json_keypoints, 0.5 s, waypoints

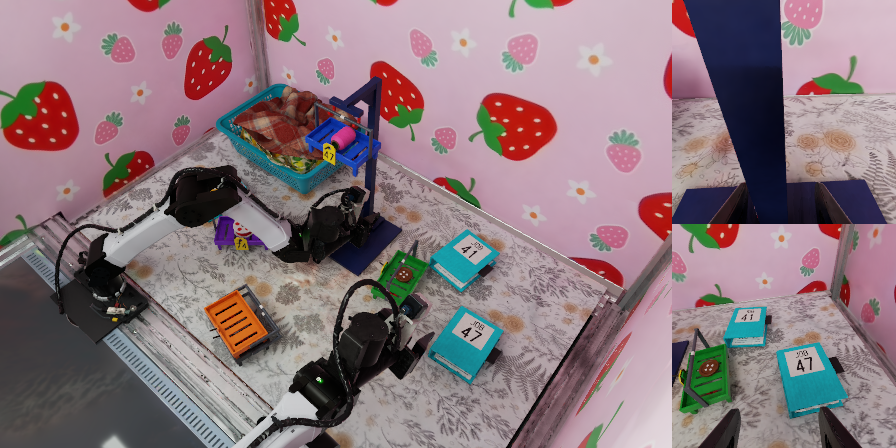R 277 -326 192, 94 -11 -34, -14 -99 -7, 53. L 538 -15 50, 99 -1 -17, -2 -100 -4, 45. Camera -173 -534 1025, 49 43 -76, 65 -76 -1
{"right": {"points": [164.4, -313.5, 231.9, 281.8, -290.3, 194.2, 271.5, -362.6, 188.9]}, "left": {"points": [420.1, -13.7, 70.2, 537.8, -47.2, 48.4, 538.8, 17.8, 50.9]}}

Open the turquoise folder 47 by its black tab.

{"right": {"points": [211.7, -371.6, 219.8, 319.0, -324.3, 175.0, 318.7, -396.3, 159.0]}, "left": {"points": [423.2, -12.8, 75.4, 542.7, -43.1, 60.1, 541.6, 21.6, 60.3]}}
